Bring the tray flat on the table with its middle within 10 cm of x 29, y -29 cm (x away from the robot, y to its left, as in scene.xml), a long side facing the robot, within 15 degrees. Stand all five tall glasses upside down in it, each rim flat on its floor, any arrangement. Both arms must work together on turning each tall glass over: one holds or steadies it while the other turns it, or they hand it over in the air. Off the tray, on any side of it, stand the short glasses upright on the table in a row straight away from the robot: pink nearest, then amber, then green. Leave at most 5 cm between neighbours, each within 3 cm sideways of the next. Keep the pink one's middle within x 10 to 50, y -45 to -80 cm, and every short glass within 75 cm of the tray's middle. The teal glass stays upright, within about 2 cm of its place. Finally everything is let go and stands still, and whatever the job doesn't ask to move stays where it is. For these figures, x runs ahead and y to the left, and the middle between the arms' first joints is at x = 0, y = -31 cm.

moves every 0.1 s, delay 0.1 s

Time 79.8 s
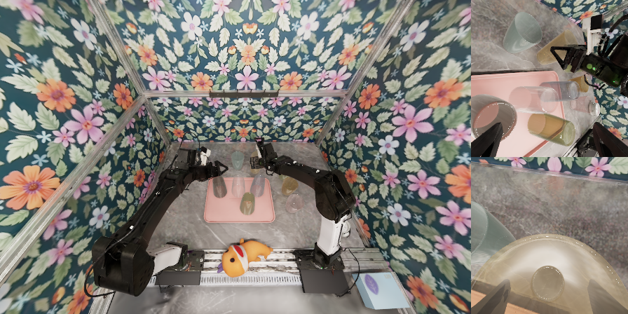C551 R531668381472570565596517523078 L483641344572550547562423487092

R482422473497503556490 L512447493498489446500
R484434473494502557490 L508455492496487449500
R484437471493501557490 L511464486495492458500
R482431469494500559490 L515466482496497465500
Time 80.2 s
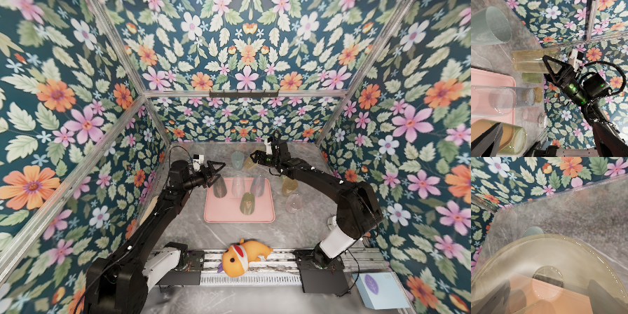C551 R529654372446554564577562513078 L485635339580518557521402501092

R483423467497500560490 L513468487500500476500
R485418467498501560490 L506474495502499485500
R489429468498503555490 L501481501503498492500
R493440468497504550490 L500488502502499495500
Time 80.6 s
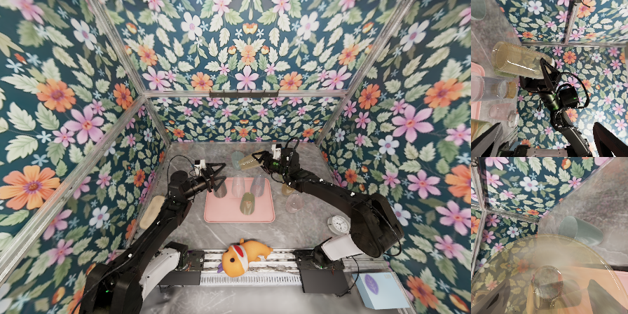C551 R527645364431532565543590501078 L488630336583505556504400503092

R490448466498501540490 L501492501502500497500
R487449466500498531490 L501494501
R491449478504498521490 L501496501
R496454488507499514490
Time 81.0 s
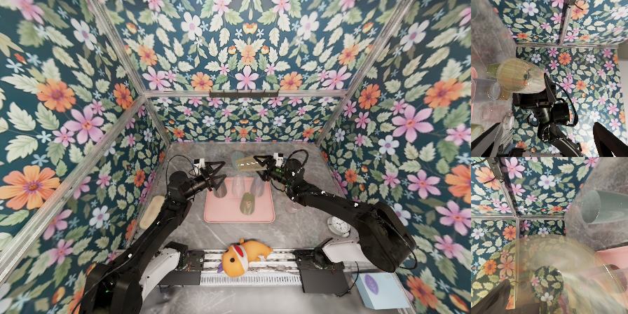C551 R523640354425515565511599491078 L488628336582501557500400502092

R500465495507500509490
R500473496506500507490
R500475496506500505490 L500502501
R500476496506499505490 L500502500
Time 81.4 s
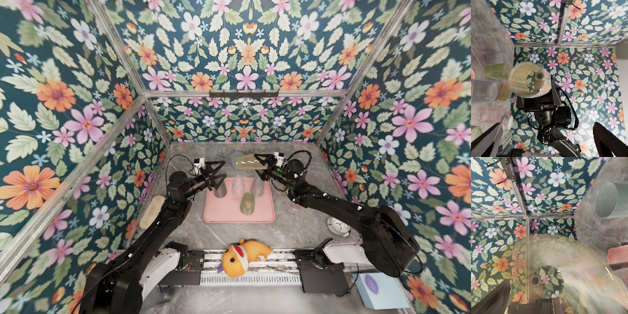C551 R523635353425509565505600492078 L489627336582500557500400501092

R500479496505499504490
R499483497504499503490
R499490498503499502490
R498495499
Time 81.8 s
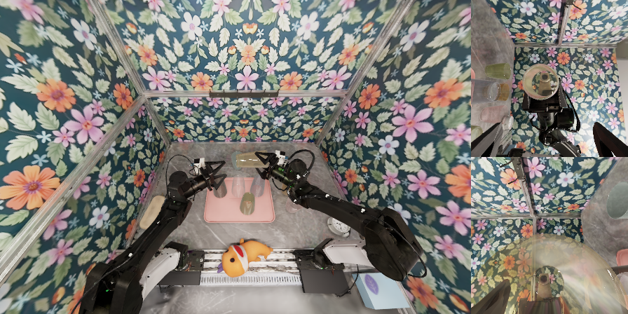C551 R523630352425503566501600497078 L489627336582500557500400501092

R499498500
hold
hold
hold
L509498511502499500500
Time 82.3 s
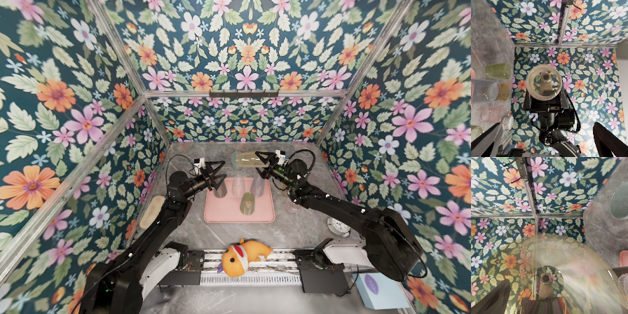C551 R523629352425502566501600497078 L489627336582501557500400501092

L519495523505499499500
L533497534504500499500
L540492540505501499500
L540485535507501499500
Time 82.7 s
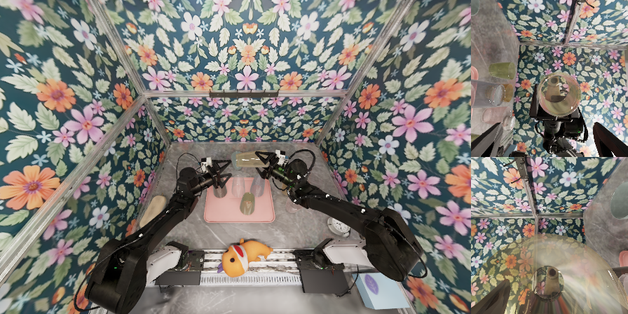C551 R523629352425502566501600497078 L496633342584505555502400507092

L537483530508500498500
L529484520507500498500
L523487515505501499500
L513488510505500499500
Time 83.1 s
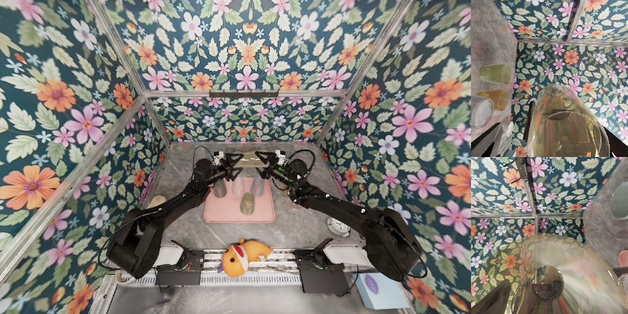C551 R523629352425502566501600497078 L509633350585505552502400506092

L506489507504500499500
L502491505504499499462
L501491505504499499462
L501495504502499500479
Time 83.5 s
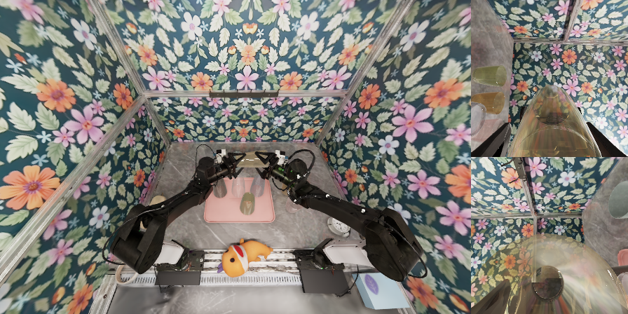C551 R523630352424504565502600496078 L511630351585502552501400502065

R500496500 L501499503501500500490
R500496500 L501499503501500500490
R500496500 L501499503501500500490
R500496500501500501515 L501499503
R499497499501500501515 L500499502
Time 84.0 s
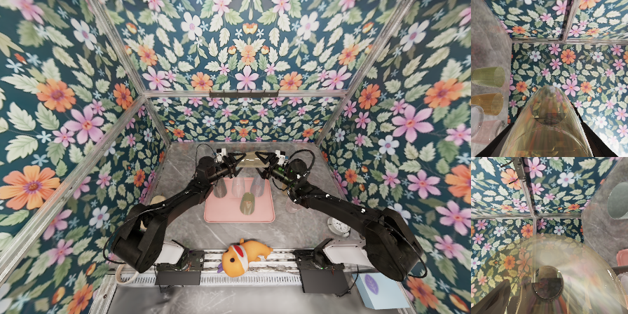C551 R524630352425503566501600496080 L511630352586502552501400502065

R499498499501500500512
R499502499 L499497500
R499503499
R499503499
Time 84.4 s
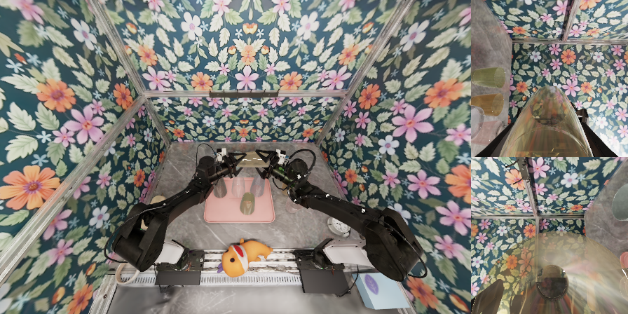C551 R523629352425501566500600498092 L511630352586502552501400502065

R504509486496498498500
R510515473494497496500
R521516452493493496500 L492518480498506513490
R529517437493490497500 L484538461497513527490
R544513445495490498500 L472531451502518537490
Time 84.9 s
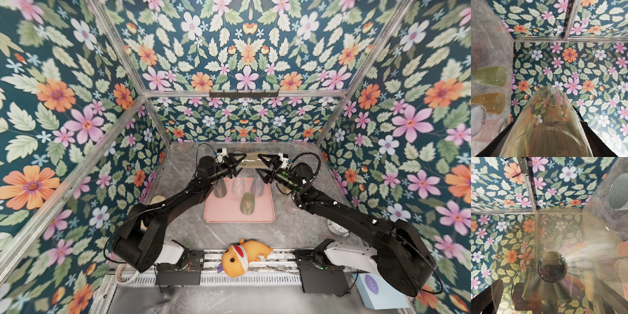C551 R526629343422503562501600497092 L511631350587506550506400501065

R558509459497493500500 L462521449506521543490
R570507485499498499500 L455515457509521546490
R569513494497499498500 L454510462511521548490
R559523501493497497500 L455513464512521548490
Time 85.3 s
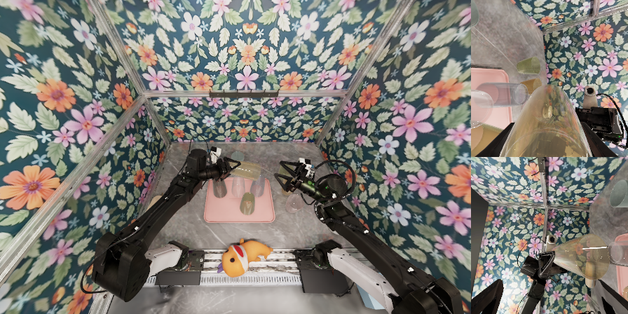C551 R547621332422495562499600507093 L500631342584536542544411488065

R553526502491496498500 L457518464512522548490
R546526504490498500500 L462531465511521549490
R543526507489501501500 L466540468509519550490
R525523503490500502500 L475548474509517550490
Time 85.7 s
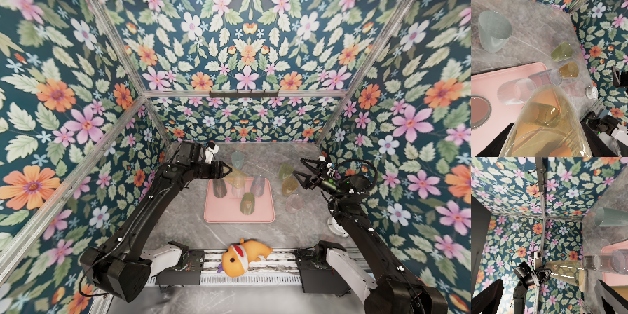C551 R567623336425497566501600505093 L489632336567564538575444464065

R511518500491498502500 L485548478511518549490
R502514498493498502500 L503543485514517541490
R501514499493499502500 L516542491515516533490
R503514500493500502500 L515552492509510522490
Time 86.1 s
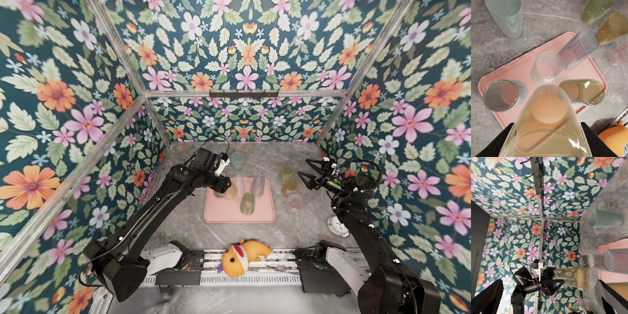C551 R571625336424499565501600504093 L490646327538585536580490440065

R503514501493501502500 L511557495506505513490
R503514501493501502500 L503555497502501506490
R502513501493501502500 L502548498
R502512501494501502500 L503535498500499500490
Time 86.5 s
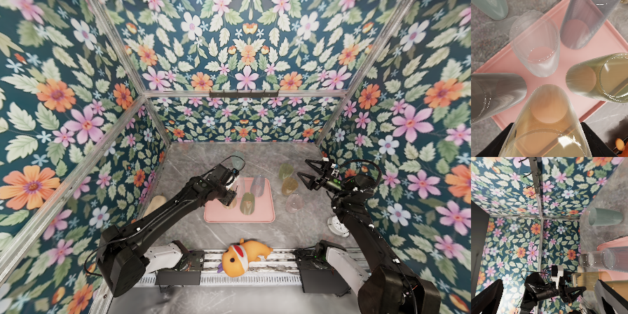C551 R571626336424499565501600502093 L492663324529589535576501435065

R502509501496501502500 L501528496499499500490
R502505501 L502516498
L501510498
R500497500 L501505498
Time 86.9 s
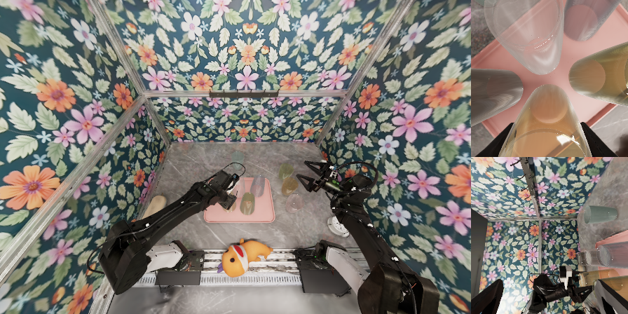C551 R572629336424502565498600496093 L492671323528589535576502435065

R500497500 L500505497
R500497500 L500506496
R500497499 L500505495
R500497499 L500503497
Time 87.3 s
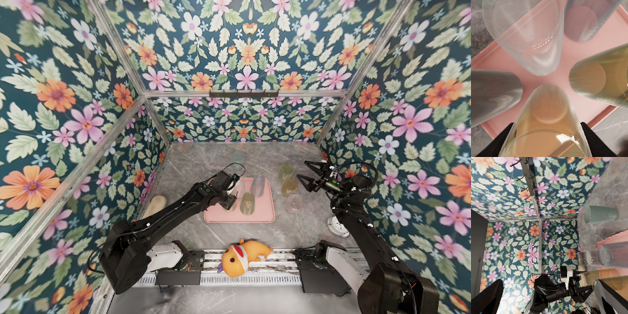C551 R572629336424501565498600496093 L492671323528589535576501435065

R500498499
hold
hold
hold
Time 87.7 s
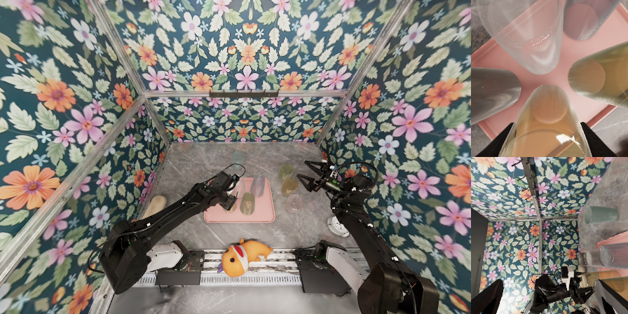C551 R572628336424501565499600497093 L492672323528590535577501436065

hold
L500501500
L501502501500501499490
L500503500
L499503500
L499501500500500500529
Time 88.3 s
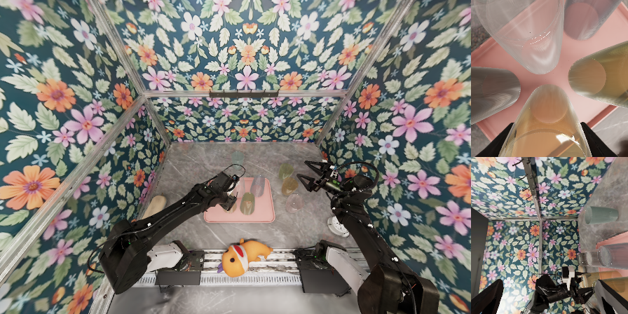C551 R572628336424501565499600497093 L492673323528590534577501436065

L500499500500500500529
L496499495498501502519
L491501490495500504500
L489487487493501505500
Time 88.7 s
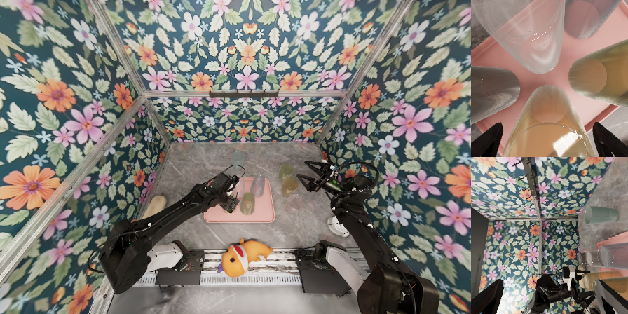C551 R572628336424501565499600497093 L492673322528590534577501436092

L489472486493502505500
L488447488496505501500
L486432488498508499500
L465437483499508498500
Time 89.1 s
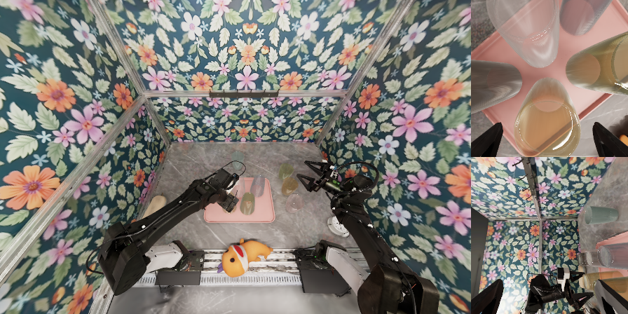C551 R572628336424501565499600497093 L491664321527591531576500435092

L446448479499507499500
L433470474497505501500
L436481472496506501500
L446487480497504502500
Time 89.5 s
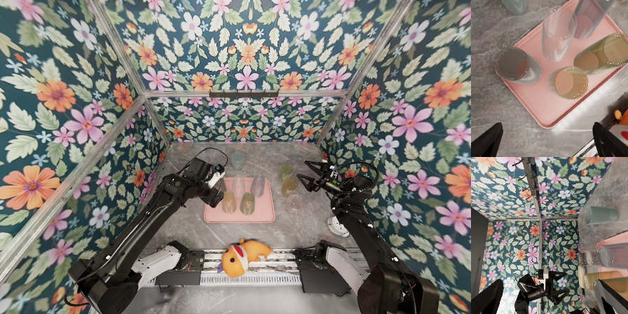C551 R572628336424501565499600497093 L471647319529589535577500436092

L453490488499501502500
L474492492500503501500
L490493492500505500500
L502494492500507499500
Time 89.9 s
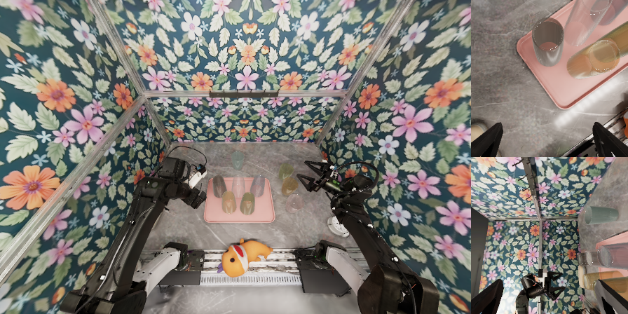C551 R572628336424501565499600497093 L458646318525590536580501440092

L503493493500505498500
L502493494500504498500
L502493494500503498500
L502494495
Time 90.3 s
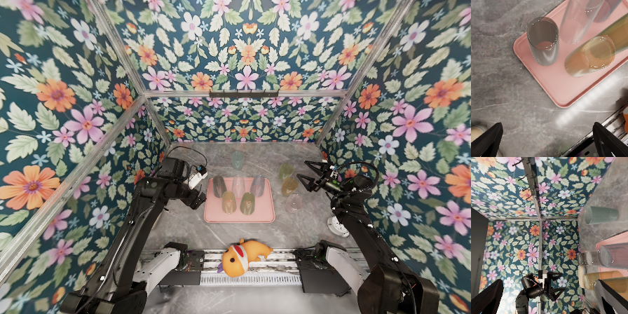C551 R572628336424501565499600497093 L459645317527590535577501436092

L501496497
hold
hold
hold
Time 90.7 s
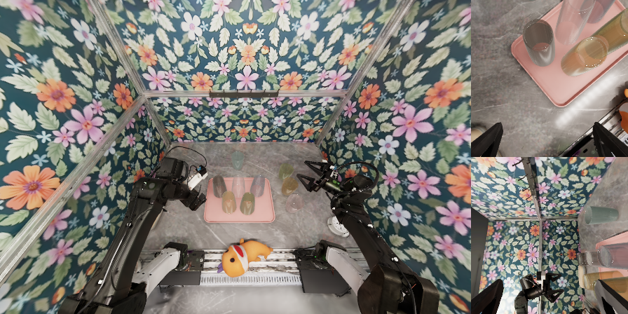C551 R572628336424501565499600497093 L460644316529589534576500435092

hold
hold
hold
hold
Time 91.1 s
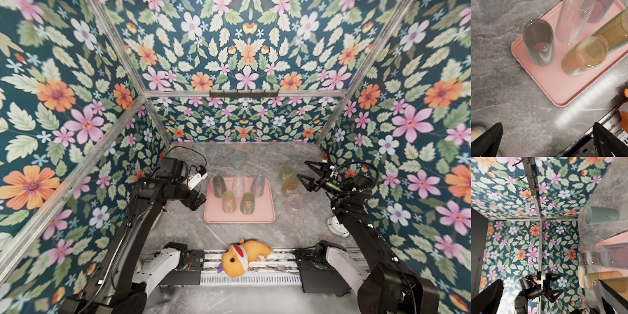C551 R572628336424501565499600497093 L460644316529589534576500435092

hold
hold
hold
hold
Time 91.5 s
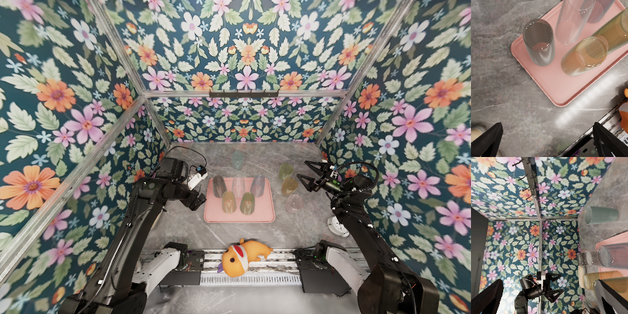C551 R572628336424501565499600497093 L460644316529589534576500435092

hold
hold
hold
hold
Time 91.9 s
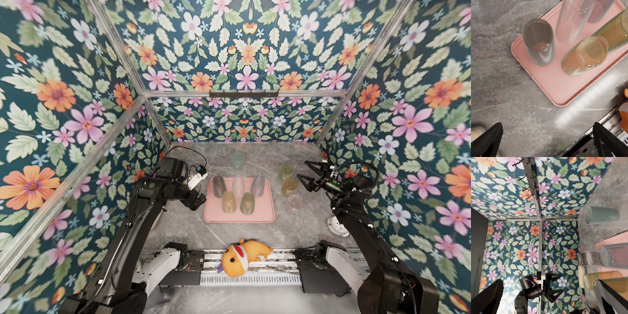C551 R572628336424501565499600497093 L460644316529589534576500435092

done
